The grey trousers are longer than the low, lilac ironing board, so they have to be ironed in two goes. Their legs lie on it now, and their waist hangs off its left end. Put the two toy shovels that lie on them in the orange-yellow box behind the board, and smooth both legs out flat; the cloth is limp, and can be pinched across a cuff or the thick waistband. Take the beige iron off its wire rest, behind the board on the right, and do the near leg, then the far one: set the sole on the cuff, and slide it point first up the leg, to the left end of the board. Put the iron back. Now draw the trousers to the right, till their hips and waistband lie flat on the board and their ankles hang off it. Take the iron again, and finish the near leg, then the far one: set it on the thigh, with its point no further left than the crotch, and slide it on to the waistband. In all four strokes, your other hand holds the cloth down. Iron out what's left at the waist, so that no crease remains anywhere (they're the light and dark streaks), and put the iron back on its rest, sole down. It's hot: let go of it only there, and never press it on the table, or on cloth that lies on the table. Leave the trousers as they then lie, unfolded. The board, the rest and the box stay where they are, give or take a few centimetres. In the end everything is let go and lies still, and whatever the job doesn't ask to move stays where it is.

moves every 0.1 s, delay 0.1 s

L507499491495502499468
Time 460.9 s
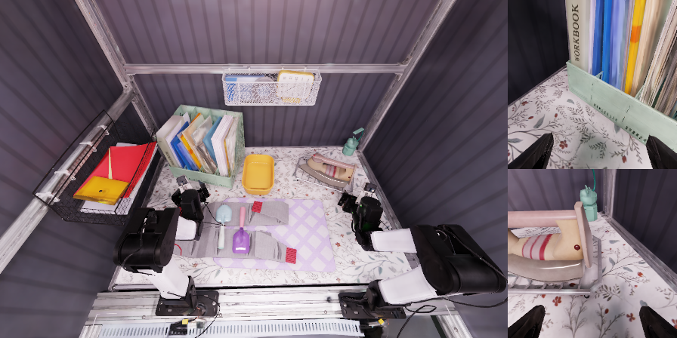C551 R606677357531536588594505465087 L424673367462526588591493542087

L515497481491505499468
L527494466484508498484
L536493456479511497500
L541502447472512496500
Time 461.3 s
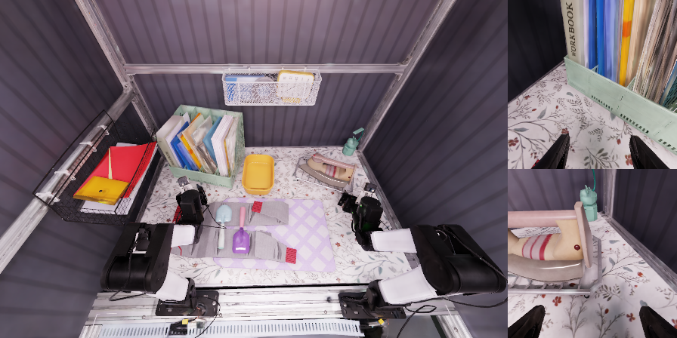C551 R606677357531536588594505465087 L431668360468534589593495536056

L541516439465513497500
L540527434460513497500
L539527433460513498500
L538525431461512498500
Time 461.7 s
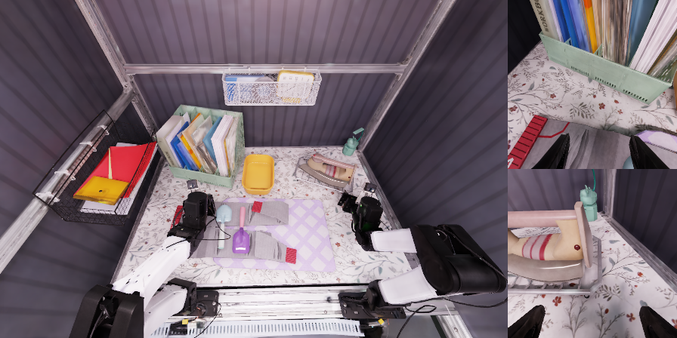C551 R606677357531536588594505465087 L446668344485558580598498520056

L537523429461512499500
L533518432464510499500
L528514436467508499500
L519510447474505499500
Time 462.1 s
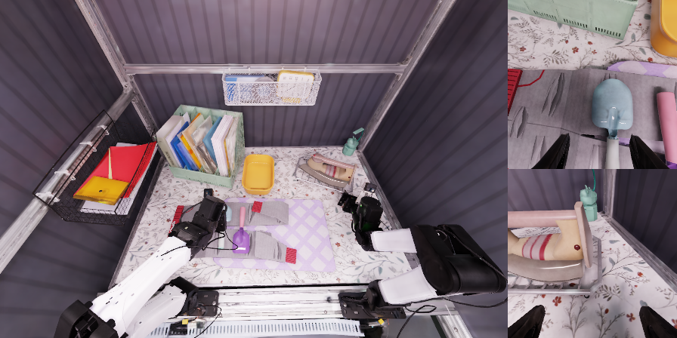C551 R606677357531536588594505465087 L460672326498582558600500504056

L512508458479503500500
L504505473486500501500
L500501485492499501500
L499498493496499500500
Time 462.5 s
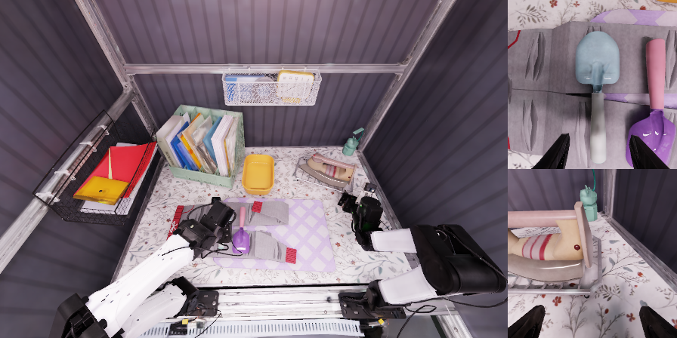C551 R606677357531536588594505465087 L464675316499590543600501500056

L499496496
L500495498
L499495499
L500495500
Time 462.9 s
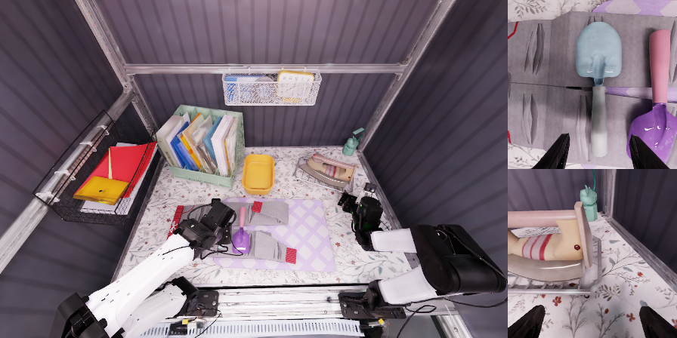C551 R606677357531536588594505465087 L463675315499591542600500501056

L500497500
L500498500
hold
hold
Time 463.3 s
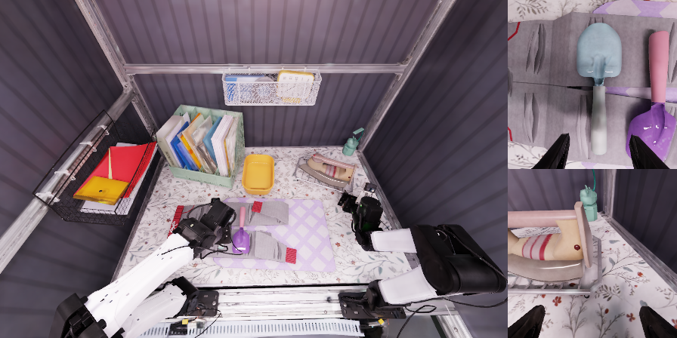C551 R606677357531536588594505465087 L463674315499591541600500501056

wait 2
L500509506501499500495
L501519511501499500495
L501532517
L500542519
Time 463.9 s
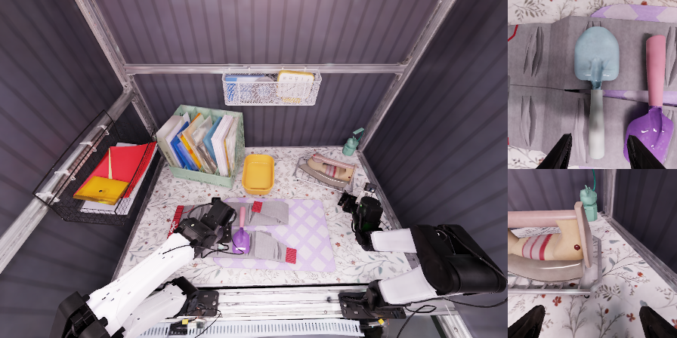C551 R606677357531536588594505465087 L464677317499591542600500502051

L500537517500499501500
L503527515
L503520511503501499500
L501519507
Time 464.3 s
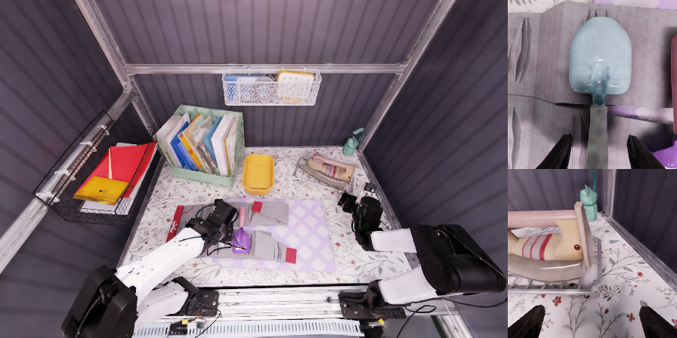C551 R606677357531536588594505465087 L464686321498591541600501503051

L498517503
L498513501
L497510500
L497509499
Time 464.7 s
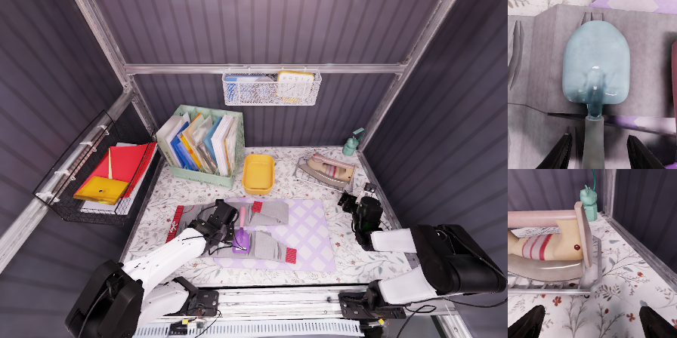C551 R606677357531536588594505465087 L465687323499590543600500503051

L496510498
L496510497
L497509497498501501495
L498505498499501500495
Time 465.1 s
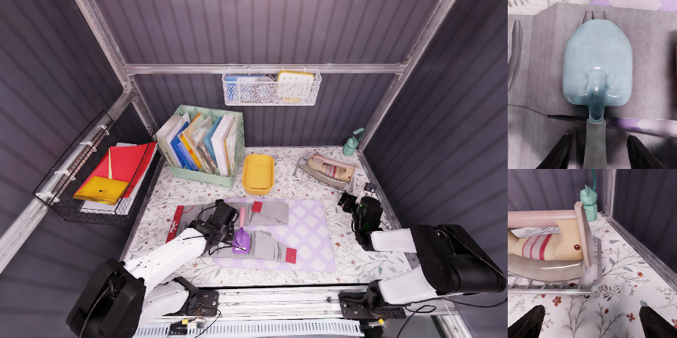C551 R606677357531536588594505465087 L464689322498591542600501503049

L499502500500501500492
L500500500500500500492
L501500500500500500492
L500500500500500500492
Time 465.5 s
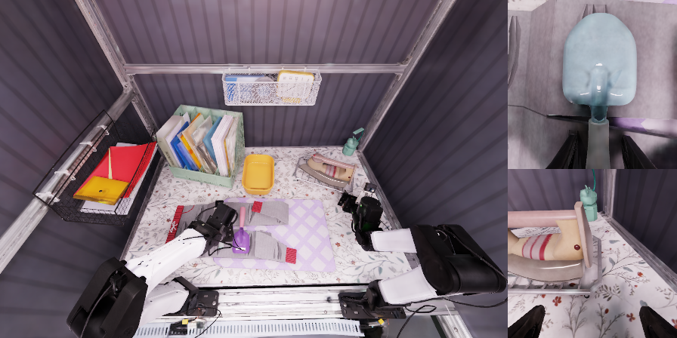C551 R606677357531536588594505465087 L464690322499591542600501502038

L500500500500500500492
L500500499500500500492
L500500499500500500492
L500500499500500500492
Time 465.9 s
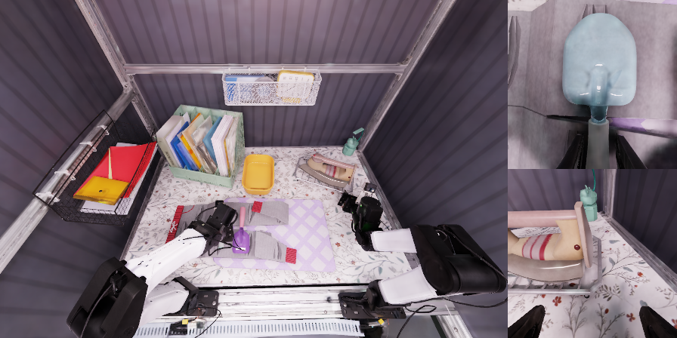C551 R606677357531536588594505465087 L464690322499591542600501502026

L500500500500500500492
L500500500500500500492
L500500500500500500492
L500500500500500500495
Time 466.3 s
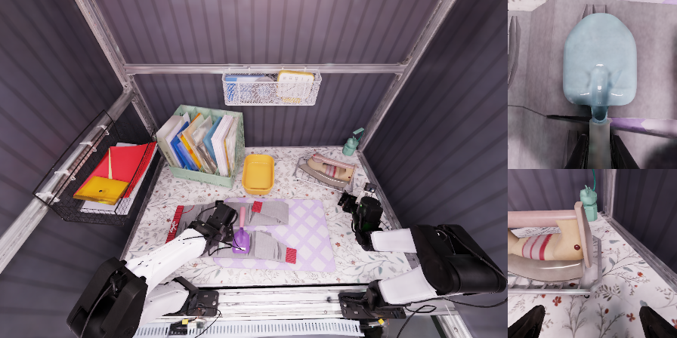C551 R606677357531536588594505465087 L464690322499591542600500502020

L500500500500500500495
L500500500500500500506
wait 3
L500487502
L500474505
L503455513
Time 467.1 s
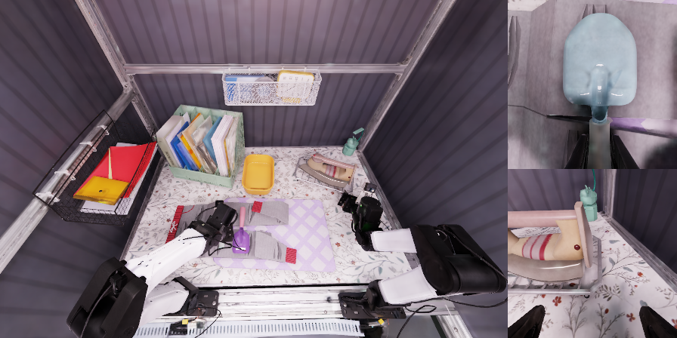C551 R606677357531536588594505465087 L464689322498591541600501502020

L506438523
L515446541
L520464550500502500500
L525490555497503502500
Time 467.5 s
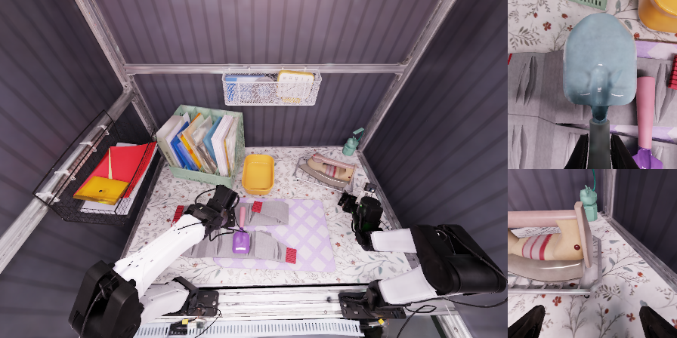C551 R606677357531536588594505465087 L469672335500590544600499502020

L527499558497504502500
L530496562500504501500
L532492567502504499500
L533490568503504499500
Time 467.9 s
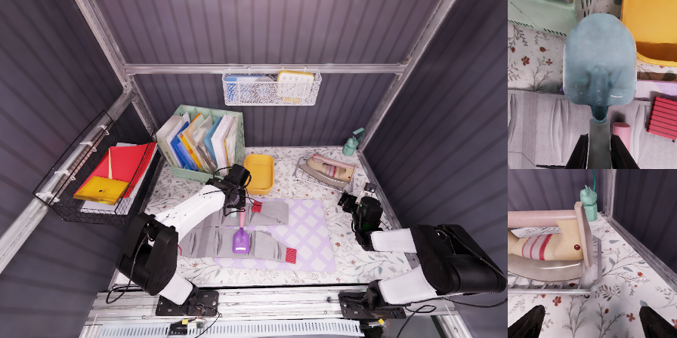C551 R606677357531536588594505465087 L478675353499592540600501499020

L532492567502504499500
L531495565501504500500
L530496564500503500500
L527502559500503500500
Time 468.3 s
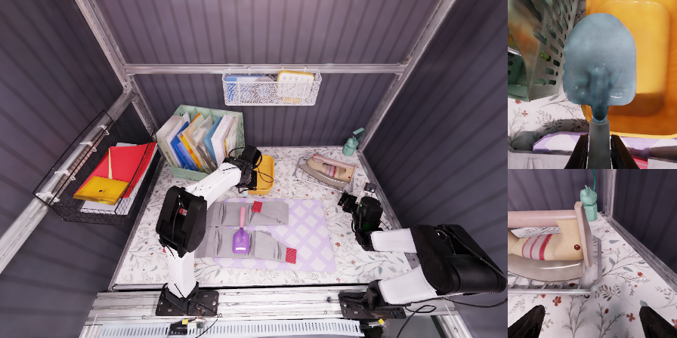C551 R606677357531536588594505465087 L490674376502591542600500495020

L525507554499503501500
L514524532498502501500
L505539515498502502500
L498544500497501502500
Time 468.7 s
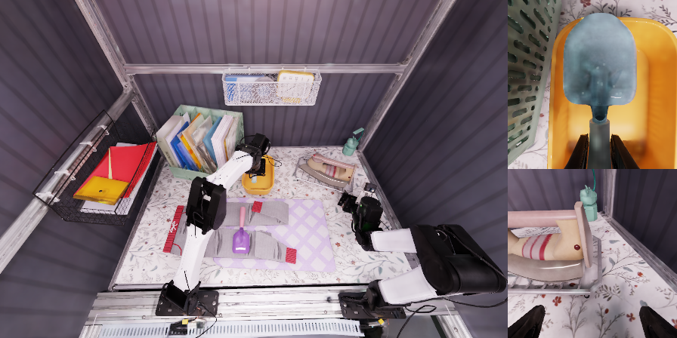C551 R606677357531536588594505465087 L497680390503591541600500493020

L499540504
L502530509503500499500
L502522511504500498500
L502511511504500498500
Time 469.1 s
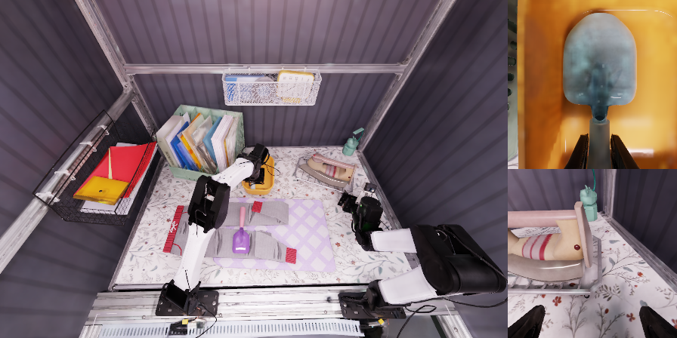C551 R606677357531536588594505465087 L496692387501592538600502493020

L502504511504500498500
L502501510503500499521
L501502507502500499521
L500503505502500500512
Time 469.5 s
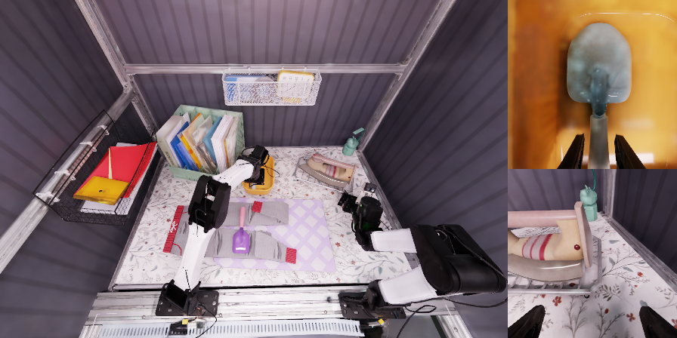C551 R606677357531536588594505465087 L496692389502591540600501493040

L500503504
L499504503
L498505501
L498505500
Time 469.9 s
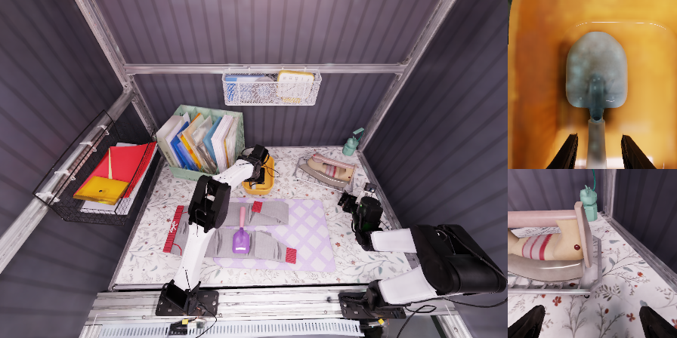C551 R606677357531536588594505465087 L497692390503591542600500493040

L498504499
hold
hold
hold
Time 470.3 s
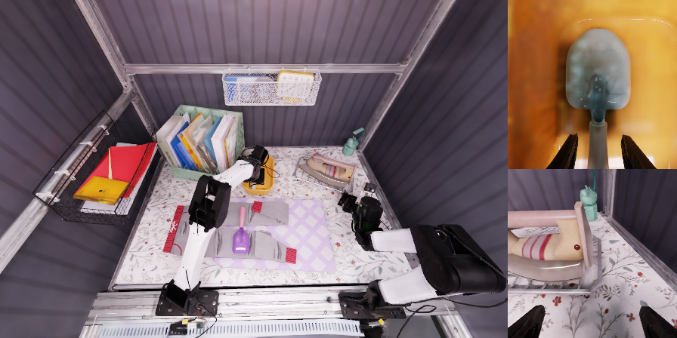C551 R606677357531536588594505465087 L496693390503591542600500493040

L499488497
L499476496
L499455490
L499434487
L496427472504499498515
L493426457506498497515
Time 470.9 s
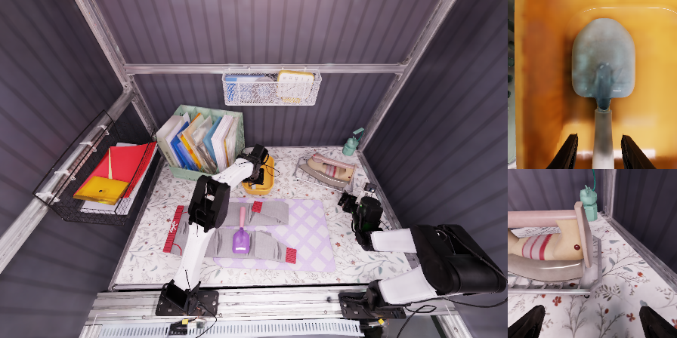C551 R606677357531536588594505465087 L495687387501592538600502493047

L491444439507498498508
L493464435508497498500
L494482435508497497500
L493487440509496496500
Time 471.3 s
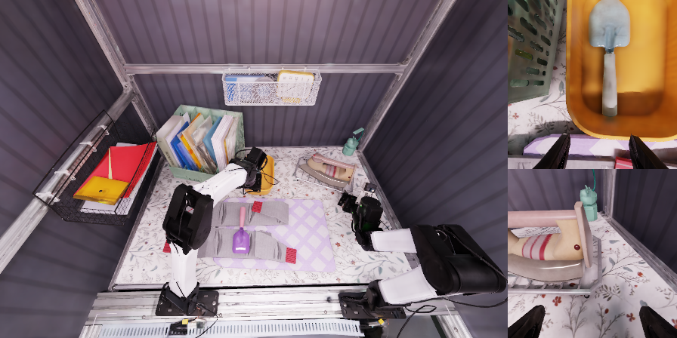C551 R606677357531536588594505465087 L490678364499592540600504492055

L493484444511495495500
L494480446513495495500
L494479446513494494500
L493483445512494495500
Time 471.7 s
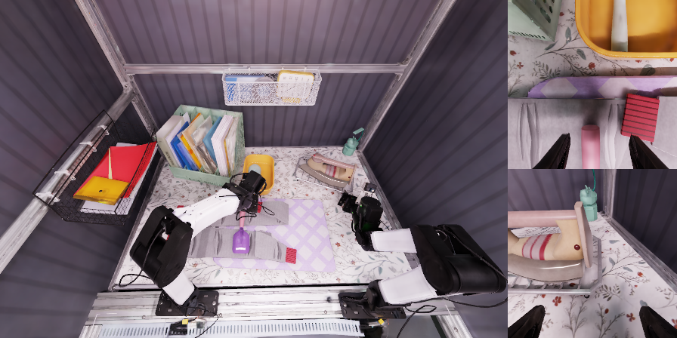C551 R606677357531536588594505465087 L486679342499590544600505493055

L492486449511494495500
L491488453510493496500
L492489466508493496500
L492490475506493497500
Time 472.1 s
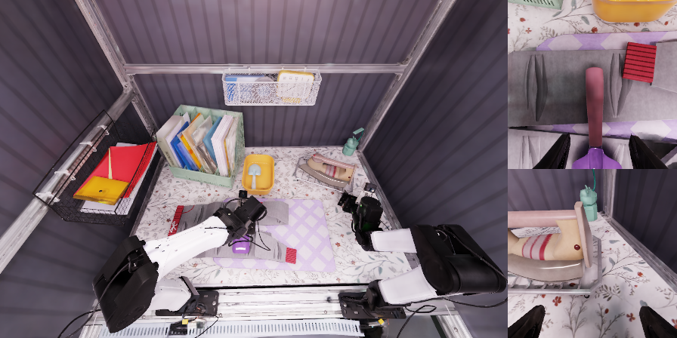C551 R606677357531536588594505465087 L485677325501586551600503494055

L493491487504494498500
L493493493503495499500
L495493497502496499500
L495493497502497499500
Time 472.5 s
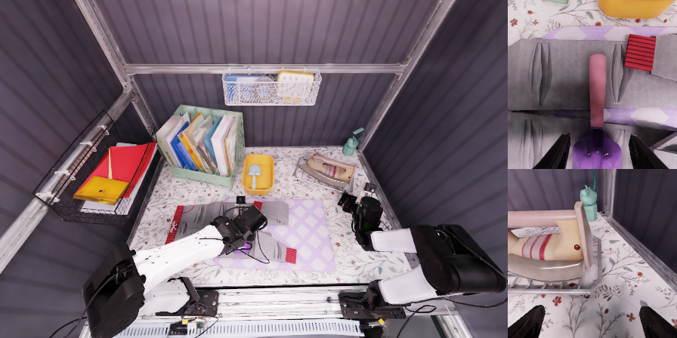C551 R606677357531536588594505465087 L484677322499585553600502498055

L496493497
L496493497
L497494497
L498497498
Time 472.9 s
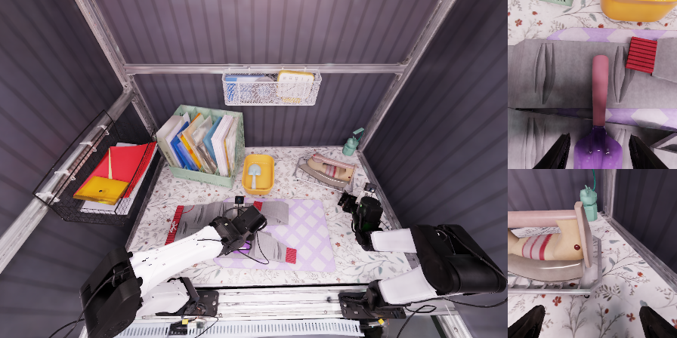C551 R606677357531536588594505465087 L483675322500584554600501499055

hold
hold
hold
hold
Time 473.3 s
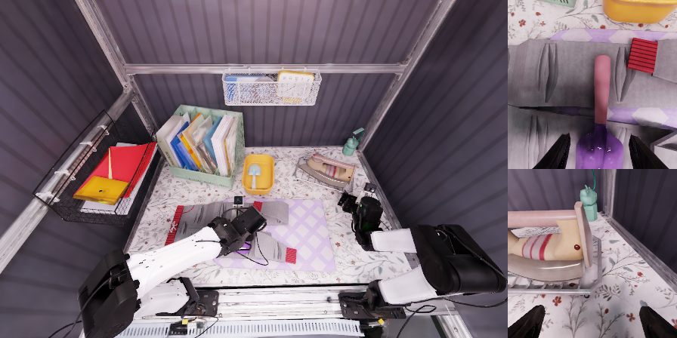C551 R606677357531536588594505465087 L483675321499584554600501500055

hold
L502509506500501500496
L502519512
L504528520
L506534525
L509527522501502497500
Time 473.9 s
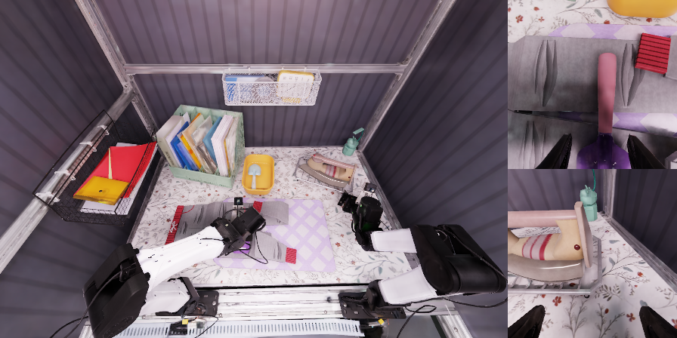C551 R606677357531536588594505465087 L481683324495585553600505501052

L511520518502503496500
L512513514502503495500
L511513511501503496500
L508511508500502497500
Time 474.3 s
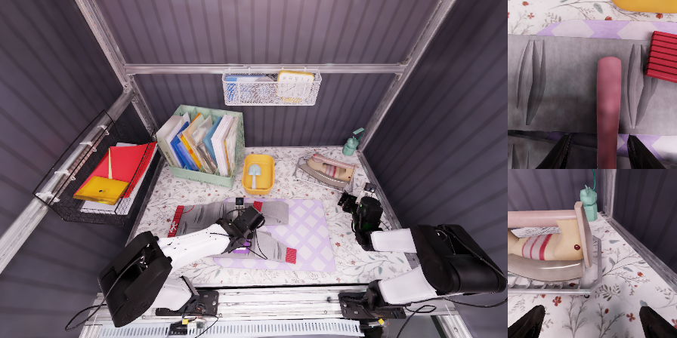C551 R606677357531536588594505465087 L482688328497584555600503501052

L506507505499502497500
L505504504499502497500
L505504504499502498500
L504504503
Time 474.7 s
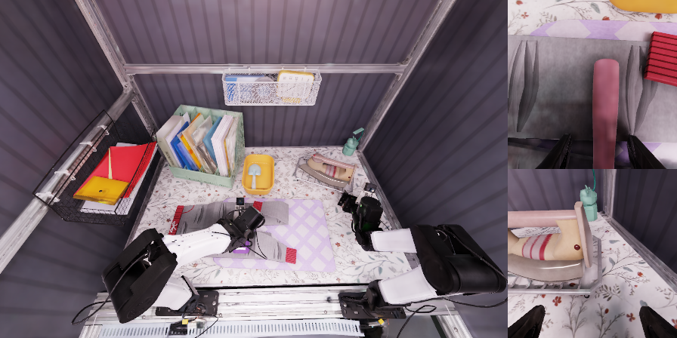C551 R606677357531536588594505465087 L483689328498583555600502500052

L504504503
L503503502499502499495
L503502501499501499495
L502501500500501499492
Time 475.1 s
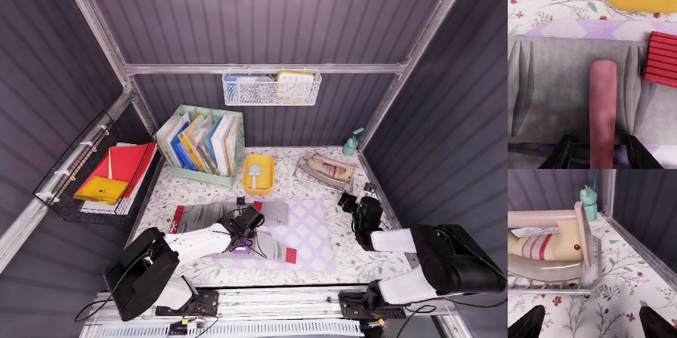C551 R606677357531536588594505465087 L483690329499584554600501499047

L501501500500500500492
L500500500500500500492
L499500500500500500492
L500500500500500500492
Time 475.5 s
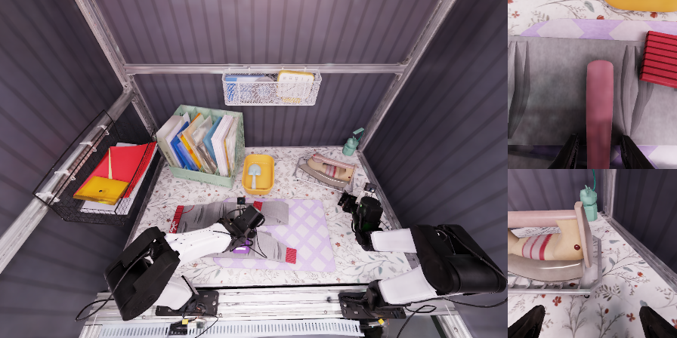C551 R606677357531536588594505465087 L484690329500584554600501499035

L500500500500500500492
L500500500500500500492
L499500500500500500492
L499500500500500500492
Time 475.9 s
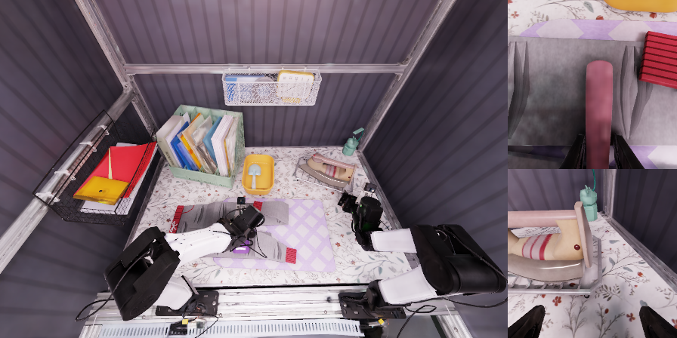C551 R606677357531536588594505465087 L484690329500584554600501498023

L499500500500499500492
L499500499500499500492
L499500499500500500492
L499500499500500501495
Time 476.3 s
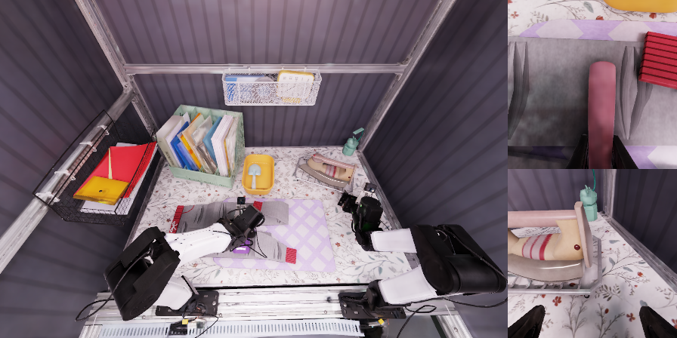C551 R606677357531536588594505465087 L484690329500584554600500498018

L499500499500500501495
L499500499500500500506
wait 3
L499488502
L499475505
L502455514
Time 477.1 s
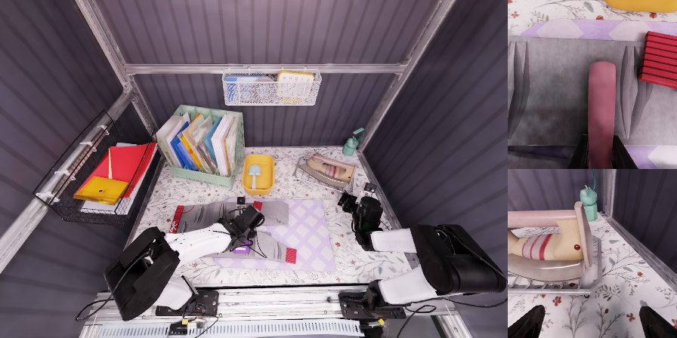C551 R606677357531536588594505465087 L483690329499585553600502499018

L507437525
L516444543
L518462552
L520487558497504502500
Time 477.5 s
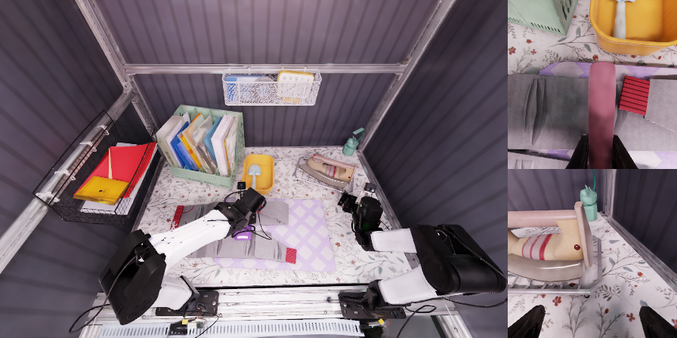C551 R606677357531536588594505465087 L487671342501582557600498501018

L523502561496505503500
L527502564497506501500
L530496567500506499500
L531493569501506499500
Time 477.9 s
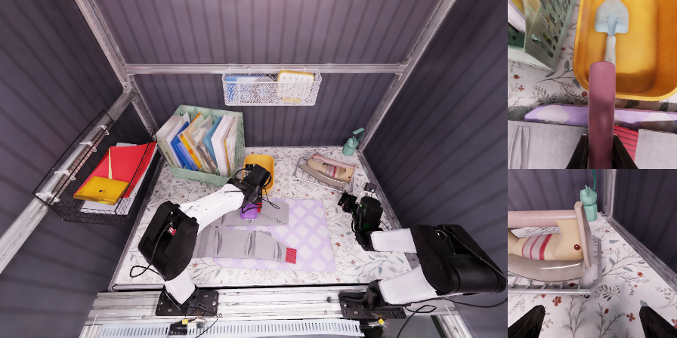C551 R606677357531536588594505465087 L493674362499584554600502499018

L530494568501505499500
L529497567500505499500
L527500566499505500500
L524506561498505500500
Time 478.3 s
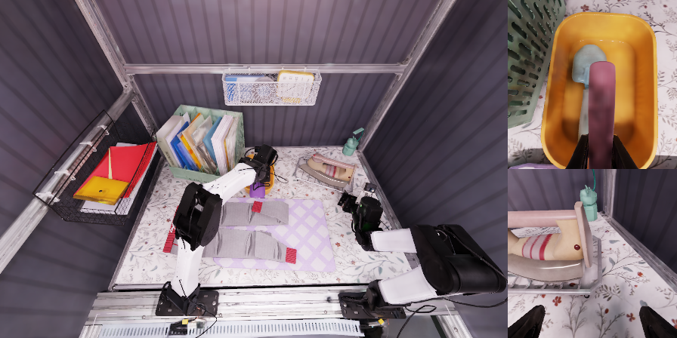C551 R606677357531536588594505465087 L503673386502583556600500497018

L522511556497505501500
L513530532496504501500
L506546512495504502500
L500552495494503502500
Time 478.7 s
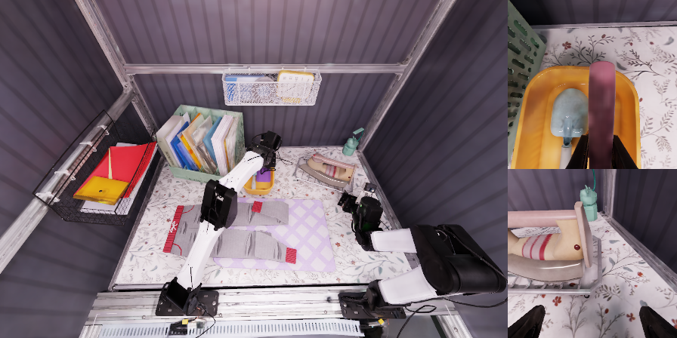C551 R606677357531536588594505465087 L507680401502584554600501495018

L504543501
L507530508503502497500
L508521511504502497500
L508512511504501497500
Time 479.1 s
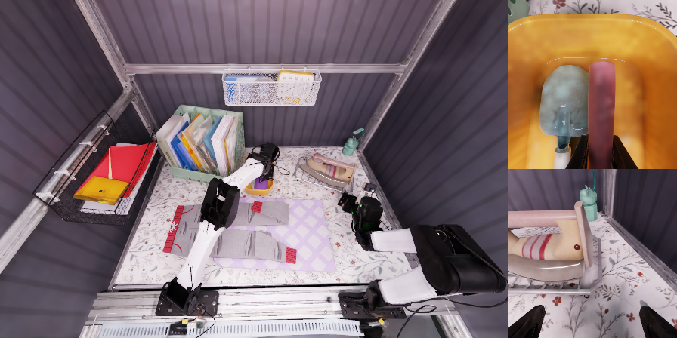C551 R606677357531536588594505465087 L507691398501586551600503494018

L507507510503501497500
L506506508502501498522
L505506506502501498522
L505506506501501498514
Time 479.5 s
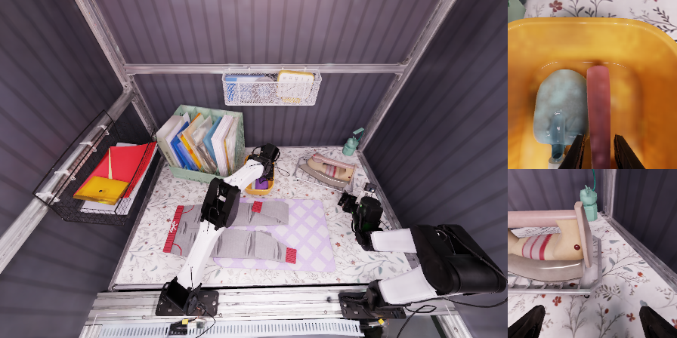C551 R606677357531536588594505465087 L507692399502585553600502494039

L504507505
L503506504
L503502503
L501500503
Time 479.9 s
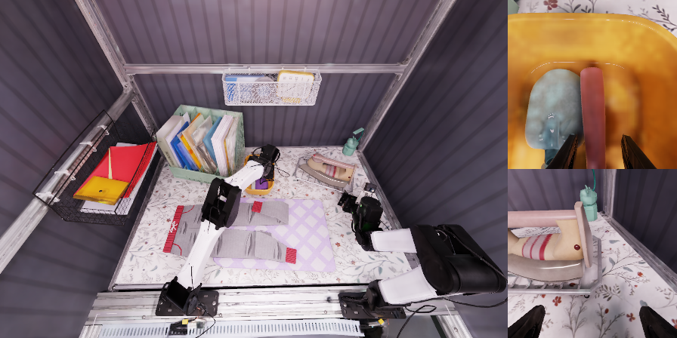C551 R606677357531536588594505465087 L508693400503585553600501493040

L501499502
L500500502
hold
hold
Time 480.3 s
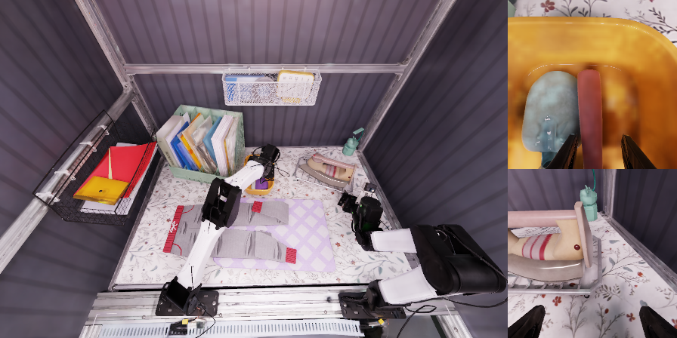C551 R606677357531536588594505465087 L509693401504585553600500492040

L498499500
L498499500
L498499500
L498499500
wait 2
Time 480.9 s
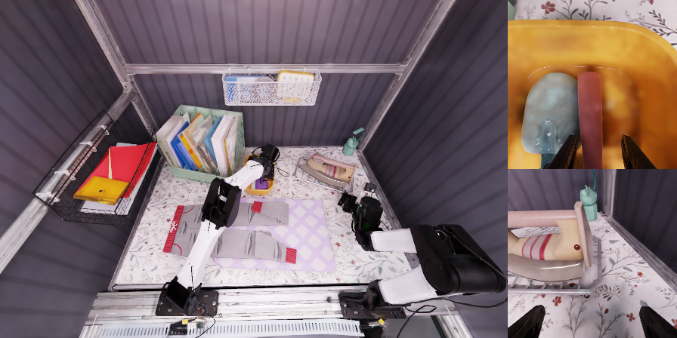C551 R606677357531536588594505465087 L509693401504584553600500493040

hold
R491496494497495498500 L499488496
R483492488493490496500 L499475494
R469485477488482493500 L497455489
R457483469483476490500 L497434486
R449492462476471488500 L485430472500499502495
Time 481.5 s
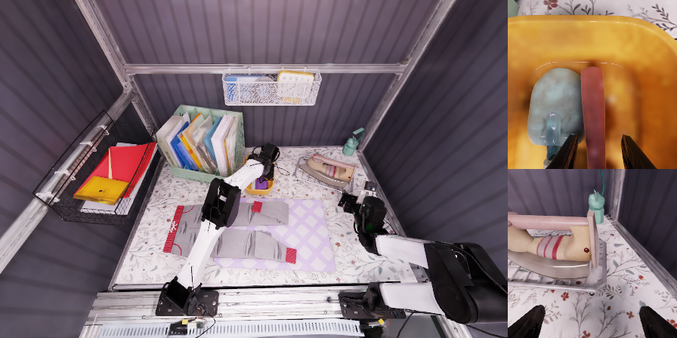C551 R600667353522536591597500477087 L507691399502587549600502493040

R448504457471469486500 L473428461498498503495
R449512456468469485500 L460444448496497505492
R450516453468468484500 L454465443493497507492
R451520452469468483500 L450485440491497508492
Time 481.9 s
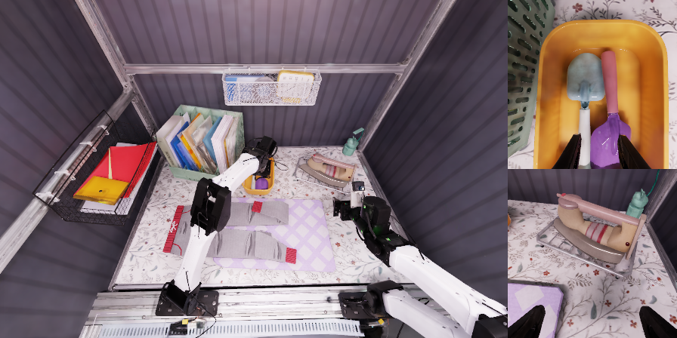C551 R583664342500553585598485509087 L498675385498589545600506493030

R453521451470469483500 L449493443490496508492
R454521450472469484500 L449492443491496508492
R455520451473469484500 L450487444492496508492
R457520452474470484500 L449485445493497508492
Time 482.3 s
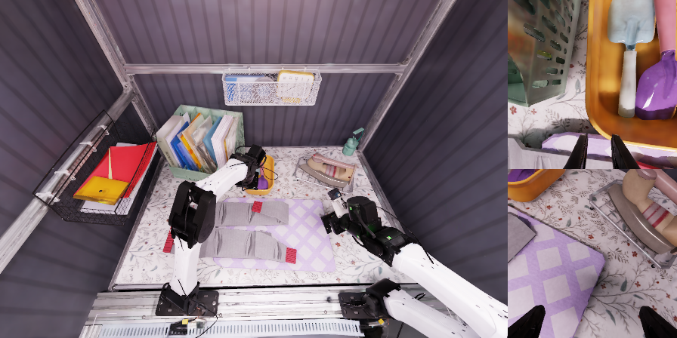C551 R566668329484573566586478546087 L482677367488594532599514496018

R457519452475470484500 L447487446492497509492
R458516453476470485500 L442492449492498509494
R459514453477471486500 L439497451491498509495
R460513454477471486500 L435500456492499508495
